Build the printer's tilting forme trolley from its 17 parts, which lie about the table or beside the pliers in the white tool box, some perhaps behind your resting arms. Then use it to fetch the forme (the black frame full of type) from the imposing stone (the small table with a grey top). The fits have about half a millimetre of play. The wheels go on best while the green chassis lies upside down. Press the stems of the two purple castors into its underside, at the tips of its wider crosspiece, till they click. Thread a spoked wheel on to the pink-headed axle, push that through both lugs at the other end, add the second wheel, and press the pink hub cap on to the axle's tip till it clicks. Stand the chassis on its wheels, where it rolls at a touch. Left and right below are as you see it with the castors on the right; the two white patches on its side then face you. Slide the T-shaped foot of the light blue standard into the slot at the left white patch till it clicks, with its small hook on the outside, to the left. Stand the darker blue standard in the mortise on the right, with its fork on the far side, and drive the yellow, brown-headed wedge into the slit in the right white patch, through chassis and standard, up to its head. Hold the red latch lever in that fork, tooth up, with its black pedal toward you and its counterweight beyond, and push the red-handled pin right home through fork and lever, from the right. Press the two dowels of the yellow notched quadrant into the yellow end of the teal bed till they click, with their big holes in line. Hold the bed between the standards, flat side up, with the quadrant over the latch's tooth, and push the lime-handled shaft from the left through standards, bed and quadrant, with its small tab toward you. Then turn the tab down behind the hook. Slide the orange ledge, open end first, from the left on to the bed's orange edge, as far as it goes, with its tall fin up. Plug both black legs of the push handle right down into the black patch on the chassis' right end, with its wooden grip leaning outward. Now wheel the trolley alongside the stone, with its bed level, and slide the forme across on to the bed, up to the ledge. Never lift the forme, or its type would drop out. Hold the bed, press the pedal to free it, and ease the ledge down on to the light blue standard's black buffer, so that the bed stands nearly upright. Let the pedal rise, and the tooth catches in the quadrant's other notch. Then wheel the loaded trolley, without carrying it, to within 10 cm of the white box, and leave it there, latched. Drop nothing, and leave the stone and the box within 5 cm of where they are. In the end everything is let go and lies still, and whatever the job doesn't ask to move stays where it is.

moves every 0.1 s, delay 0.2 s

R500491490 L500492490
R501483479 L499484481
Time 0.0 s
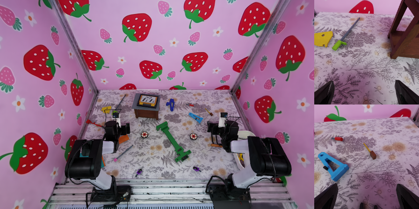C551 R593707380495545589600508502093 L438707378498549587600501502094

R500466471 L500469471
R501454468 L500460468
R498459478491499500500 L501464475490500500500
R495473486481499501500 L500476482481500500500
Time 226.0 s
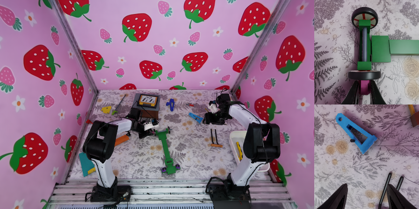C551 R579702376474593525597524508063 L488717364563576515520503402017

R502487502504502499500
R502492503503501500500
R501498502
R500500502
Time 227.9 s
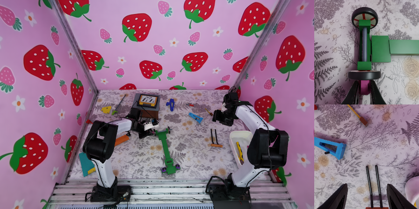C551 R593696374497595531594514469063 L488717364563576515520503402017

R535495477496528491500
R534494476497528490500
R534493474497528490500
R534492474497528490500
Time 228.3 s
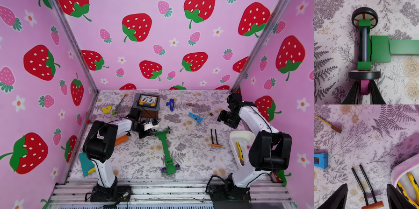C551 R604694370513595527582505443063 L488717364563576515520503402017

R534491473498527489500
R533491472498527489500
R532490471499527488500
R532489470499527488500
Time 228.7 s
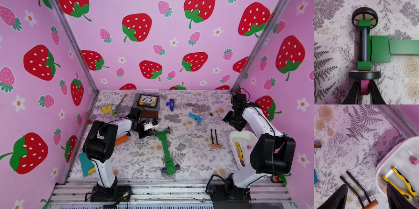C551 R612692365525594523567500426063 L488717364563576515520503402017

R532489469500527487500
R532488469500527487500
R531487468500527487500
R530486468501527486500
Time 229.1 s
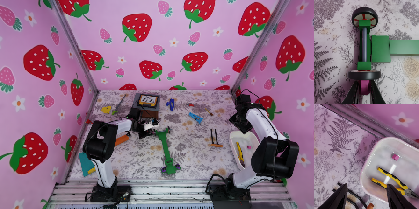C551 R620688360539591517546498411063 L488717364563576515520503402017

R529488468501526485500
R528489467502526485500
R529500469502526485500
R529511471502525484500
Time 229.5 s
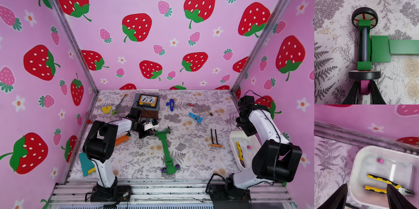C551 R628685353551585510522498402063 L488717364563576515520503402017

R522526478501519487500
R516533487501513489500
R512533494502508491500
R511526499501506493500
